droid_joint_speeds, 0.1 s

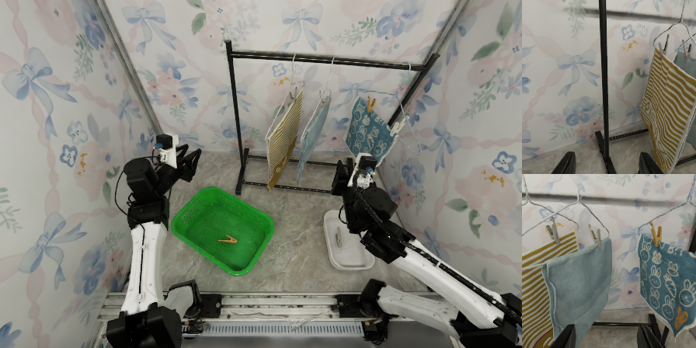R joints 45 55 56 4 51 -3, 303 -189 414, 99 -10 4, -10 -99 0, 44. L joints 14 62 62 0 39 -1, 361 286 413, 90 -43 -1, -43 -90 1, 43. Camera -119 76 893, 63 -1 -78, 0 -100 1

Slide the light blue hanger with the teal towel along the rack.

[-0.74, -0.52, -0.19, -0.43, -0.90, 0.05, 0.52, 0.00, 0.00, 0.00, 0.00, 0.00, 0.00, 0.53]
